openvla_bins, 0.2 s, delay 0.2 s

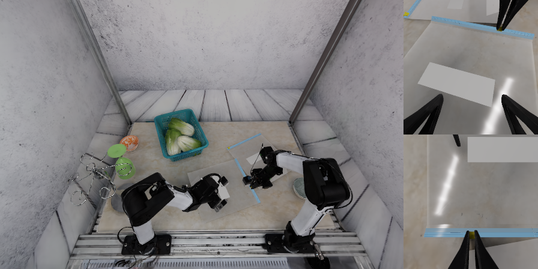R 266 271 899, -40 70 59, -33 -71 62, 11. L 89 301 883, 59 16 79, 56 63 -54, 96. Camera 878, 0 -66 -75

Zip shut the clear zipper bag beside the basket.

132 136 121 127 129 128 10 128 129 128 128 129 128 254
